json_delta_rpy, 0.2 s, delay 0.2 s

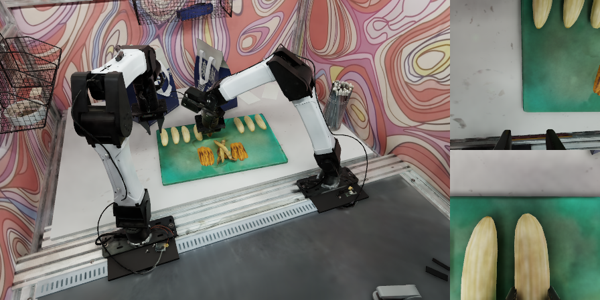R 354 -3 36, 50 -6 -87, -9 -100 2, 24. L 266 199 158, 0 -1 -100, -8 -100 1, 30. Camera -475 210 709, 70 -23 -67, -32 -95 -1

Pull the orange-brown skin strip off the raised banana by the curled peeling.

{"right": {"position": {"x": 0.0, "y": -0.5, "z": 0.3}, "rotation": {"roll": 0.1, "pitch": -0.1, "yaw": 0.0}, "grip": 0.25}, "left": {"grip": 0.33}}
